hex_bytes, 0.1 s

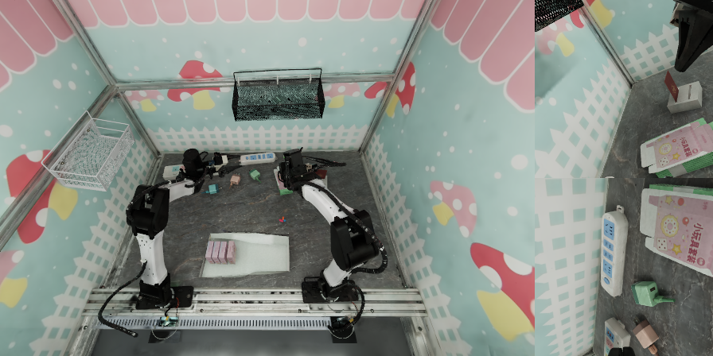R 55 735 593, -21 64 74, 16 77 -62, 0. L -143 710 624, 97 -1 25, 22 53 -82, 34. Camera 922, -2 80 60, 100 2 0

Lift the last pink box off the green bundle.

80185186F7E7807803FEF800800800800800800A1B
